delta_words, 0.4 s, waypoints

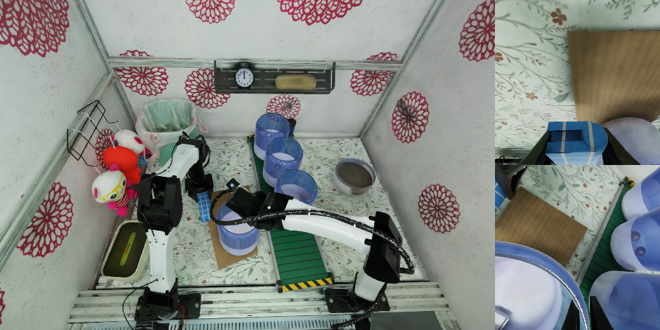R 35 701 395, -8 74 67, 71 -43 56, 9. L -154 798 466, 9 97 -23, 97 -4 24, 45. Camera 888, 2 78 62, 100 -2 0

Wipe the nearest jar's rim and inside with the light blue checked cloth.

R left 3 down 5 away 1 tipnear 1 tipleft 1 close 9 L left 36 up 88 near 68 tipaway 4 ccw 19 tipright 5 close 45
